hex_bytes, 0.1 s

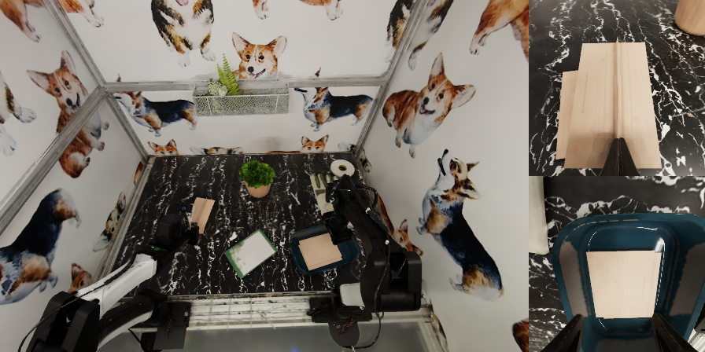R 248 776 359, 3 100 1, 24 1 -97, 64. L -284 804 414, 15 64 75, 98 1 -20, 2. Camera 884, -1 77 64, 100 1 0

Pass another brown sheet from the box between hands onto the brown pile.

80880C8A48077F38154C27A57E585281A7B17EBFFF
